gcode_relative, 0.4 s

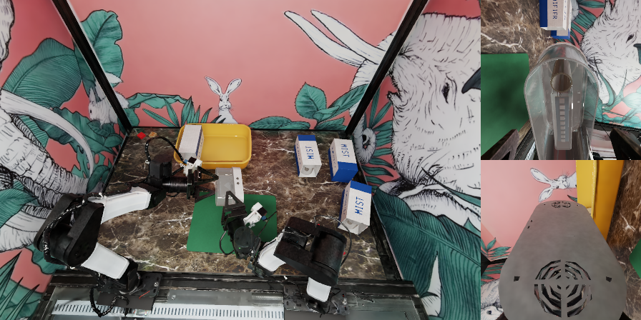R 258 0 167, 93 37 1, -6 19 -98, 61. L 303 59 178, 17 -96 -22, 6 -21 98, 94. Camera -106 -73 878, 60 5 -80, 8 -100 0

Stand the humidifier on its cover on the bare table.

T1 G91 G1 X-0.4 Y0.4 Z-0.2 A0.1 B0.1 C0.1 S20.1
T2 G91 G1 X2.4 Y-13.4 Z-2.7 A0.0 B0.0 C0.0 S94.8
